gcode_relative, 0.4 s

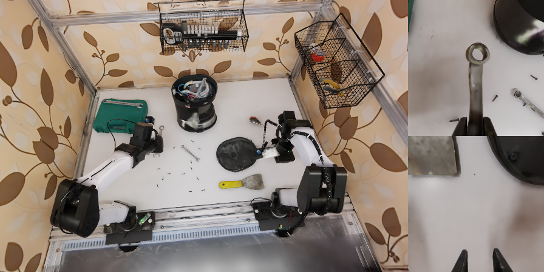R 192 -327 89, 1 0 -100, 100 6 1, 24. L 314 179 104, 61 -22 -76, -16 -98 15, 14. Camera -190 -1 956, 52 -2 -86, -8 -100 -2

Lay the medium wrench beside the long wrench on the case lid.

T1 G91 G1 X0.0 Y0.0 Z0.0 A0.0 B0.0 C0.0 S24.5
T2 G91 G1 X43.6 Y35.2 Z6.7 A-0.5 B0.0 C16.4 S0.0
